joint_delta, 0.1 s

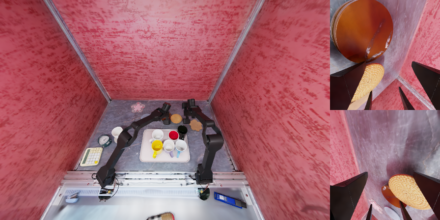R joints 4 114 82 -23 -10 91, 499 -236 75, 55 22 -81, -82 -4 -57, 86. L joints -42 142 121 -23 -7 -121, 503 -110 72, 62 -38 -69, 75 3 66, 85. Camera -52 -60 795, 64 -1 -77, 0 -100 1

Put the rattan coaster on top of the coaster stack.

R547542566483507540501 L542463435541553532501
